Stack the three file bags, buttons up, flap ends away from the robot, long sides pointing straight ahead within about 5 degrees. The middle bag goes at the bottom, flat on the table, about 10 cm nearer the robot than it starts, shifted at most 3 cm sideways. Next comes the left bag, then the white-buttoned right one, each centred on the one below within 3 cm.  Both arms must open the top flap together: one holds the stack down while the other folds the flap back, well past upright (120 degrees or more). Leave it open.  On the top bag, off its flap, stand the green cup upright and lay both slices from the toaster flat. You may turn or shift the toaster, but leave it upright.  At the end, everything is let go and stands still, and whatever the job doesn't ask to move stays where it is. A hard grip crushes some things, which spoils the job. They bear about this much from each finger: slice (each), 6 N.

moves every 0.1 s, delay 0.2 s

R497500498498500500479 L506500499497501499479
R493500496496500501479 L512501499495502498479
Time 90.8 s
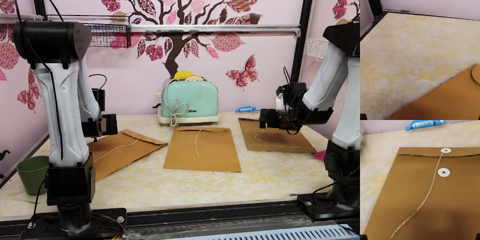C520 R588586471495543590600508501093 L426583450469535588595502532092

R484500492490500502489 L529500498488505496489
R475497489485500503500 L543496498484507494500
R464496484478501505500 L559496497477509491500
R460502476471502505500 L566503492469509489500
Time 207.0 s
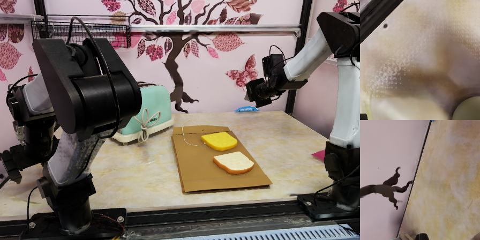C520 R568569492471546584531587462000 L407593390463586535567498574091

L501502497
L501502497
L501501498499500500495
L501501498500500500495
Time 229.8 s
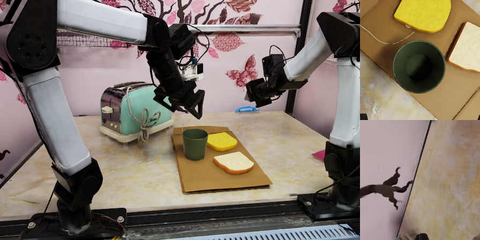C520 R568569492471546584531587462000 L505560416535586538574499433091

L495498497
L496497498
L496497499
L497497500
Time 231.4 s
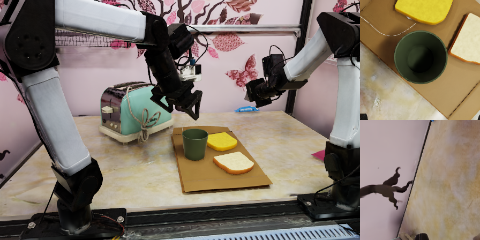C520 R568569492471546584531587462000 L503560415532588536574500433091

hold
hold
hold
hold
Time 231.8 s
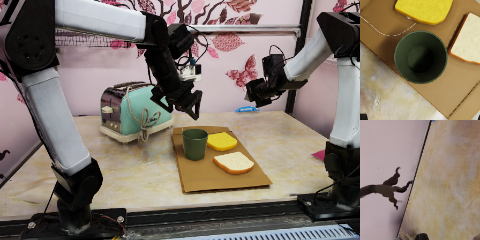C520 R568569492471546584531587462000 L503560415532588536574500433091

done
